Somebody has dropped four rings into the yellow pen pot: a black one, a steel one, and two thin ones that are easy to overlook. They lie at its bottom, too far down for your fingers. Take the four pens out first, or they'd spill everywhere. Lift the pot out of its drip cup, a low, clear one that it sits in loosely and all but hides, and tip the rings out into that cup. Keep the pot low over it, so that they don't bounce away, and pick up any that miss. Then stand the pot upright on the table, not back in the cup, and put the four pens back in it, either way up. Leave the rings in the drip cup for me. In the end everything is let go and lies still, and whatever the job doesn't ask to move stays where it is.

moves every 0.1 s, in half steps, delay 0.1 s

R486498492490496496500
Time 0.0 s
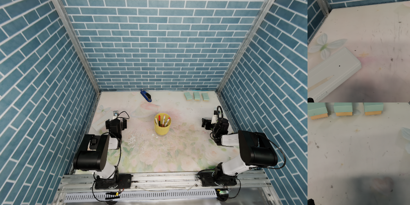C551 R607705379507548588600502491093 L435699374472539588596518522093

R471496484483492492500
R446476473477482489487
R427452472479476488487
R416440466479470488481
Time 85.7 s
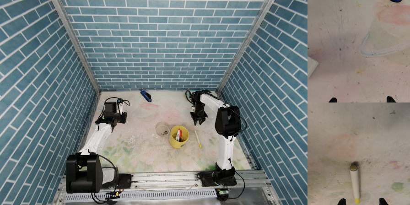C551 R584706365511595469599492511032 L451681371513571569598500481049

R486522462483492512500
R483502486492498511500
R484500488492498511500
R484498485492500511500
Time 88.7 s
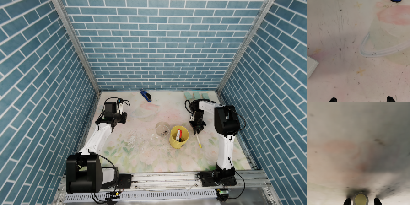C551 R583719357506591460599499513022 L451681371513571569598500481049

R499504507503502500477
R499504507503502500477
R499504507503500500489
R499504507503500500490
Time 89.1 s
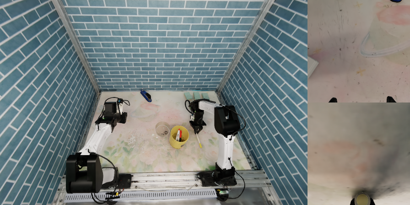C551 R583719357506592460599499512011 L451681371513571569598500481049

R499504507503500500490
R499504507
R499504507
R499504507
R499504507
R499504507
R499504507
R499504507
R499504507
R500504506
R499502504
R500502503
R499502504
R500502503
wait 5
R493458510502504504490
R488416516503508508490
R479366508510520518490
R475326474506530525490
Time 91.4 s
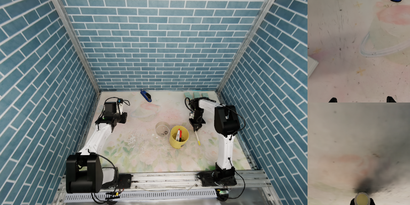C551 R581716363503594467599501510011 L451681371513571569598500481049

R472296428502536532490
R471276414505540535490
R464280407506540537490
R457290403506538537490
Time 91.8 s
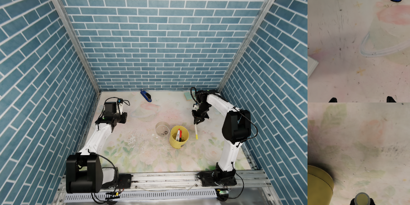C551 R575692363484597482599516497011 L451681371513571569598500481049

R452314429518544528490
R448332456529550519490
R439378469540548502490
R430416475548546488490
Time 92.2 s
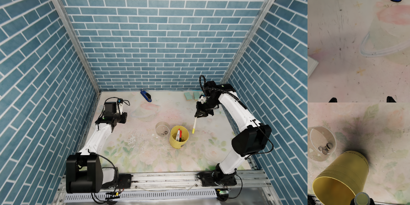C551 R568666360470595505593531482011 L451681371513571569598500481049

R440458470550536474490
R460486473552530464490
R483502478554524458490
R495504482557520455490
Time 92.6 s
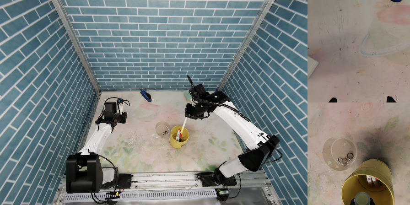C551 R551662355480593531595526482011 L451681371513571569598500481049

R505500483560516452490
R511496486563514452490
R511518486552510466490
R510540484541508478490
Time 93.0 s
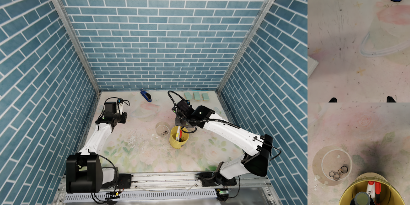C551 R543669351499585553599508488011 L451681371513571569598500481049

R522556485527508487490
R528556485517508491490
R532548487510508493490
R532540487505506491490
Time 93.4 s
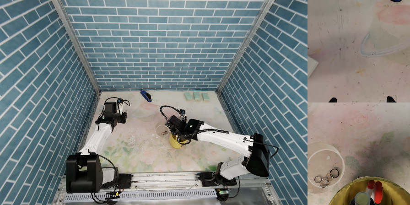C551 R542683348506579560599501489011 L451681371513571569598500481049

R529526489501506493490
R530518492496506493490
R530512492496506493514
R530512492496504493512
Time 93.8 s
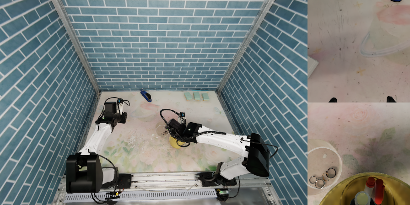C551 R542687347506579561599501488011 L451681371513571569598500481049

R529512489494504492509
R531502488494504492500
R532498489497504492500
R532496489497504492500
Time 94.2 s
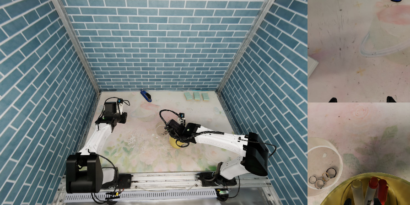C551 R542689348506579561599502488022 L451681371513571569598500481049

R542454477498502487500
R550412465501502482500
R534380441495496487506
R515366420487490493506
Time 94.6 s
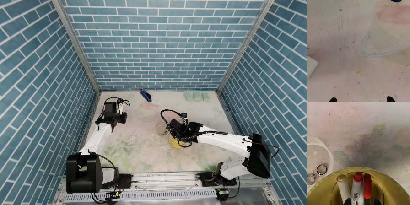C551 R546684345510580559599497486022 L451681371513571569598500481049

R504376401484482496520
R502390391482478496517
R500430414483482495525
R495464442487490493517
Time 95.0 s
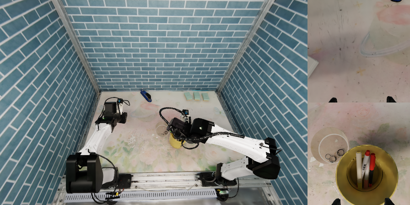C551 R541663333501582557600501497046 L451681371513571569598500481049

R505492469490496490509
R507502481493498490500
R507500487494498494500
R504494490
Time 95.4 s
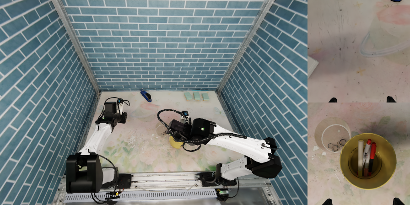C551 R540661329501585553600499499059 L451681371513571569598500481049

R503494491
R503492491
R501494493
R501498496
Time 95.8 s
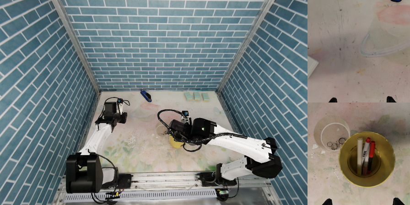C551 R541660328501585553600499499059 L451681371513571569598500481049

hold
hold
hold
hold
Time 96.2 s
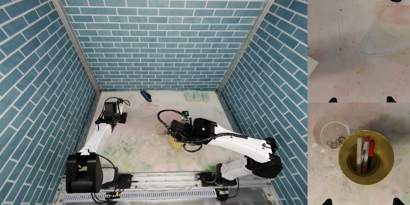C551 R541660328502585552600498499059 L451681371513571569598500481049

hold
hold
hold
hold
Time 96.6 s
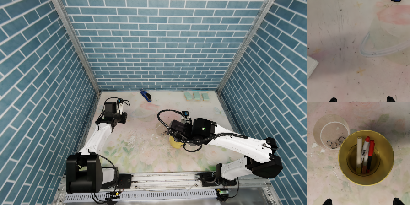C551 R541660328502585552600498499059 L451681371513571569598500481049

hold
hold
hold
hold
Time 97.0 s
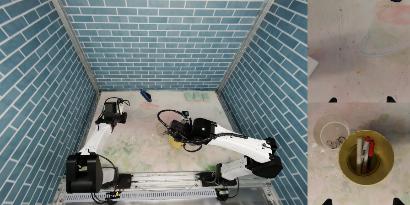C551 R541660328502585552600498499059 L451681371513571569598500481049

hold
hold
hold
hold
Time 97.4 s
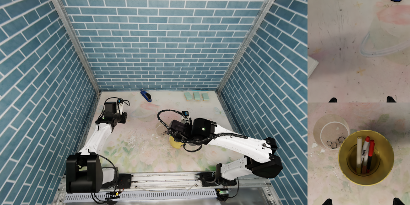C551 R541660328502585552600498499059 L451681371513571569598500481049

done
